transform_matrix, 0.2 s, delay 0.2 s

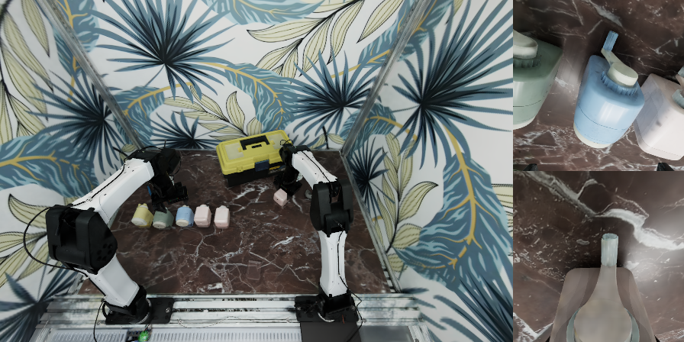R 414 -198 67, -7 10 -99, -71 -70 -2, 53. L 314 232 137, -10 -4 -99, 39 -92 0, 74. Camera -42 -63 801, 62 -2 -78, -1 -100 1
right matrix: 0.701 -0.709 -0.073 0.414 -0.703 -0.705 0.100 -0.198 -0.123 -0.019 -0.992 0.067; gripper: 0.053
left matrix: 0.917 0.388 -0.098 0.314 0.386 -0.922 -0.040 0.232 -0.106 -0.002 -0.994 0.137; gripper: 0.074

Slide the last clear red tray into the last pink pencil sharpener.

right matrix: 0.696 -0.712 -0.087 0.414 -0.706 -0.702 0.096 -0.201 -0.130 -0.005 -0.991 0.055; gripper: 0.013
left matrix: 0.917 0.388 -0.097 0.314 0.386 -0.922 -0.040 0.232 -0.105 -0.001 -0.994 0.137; gripper: 0.075
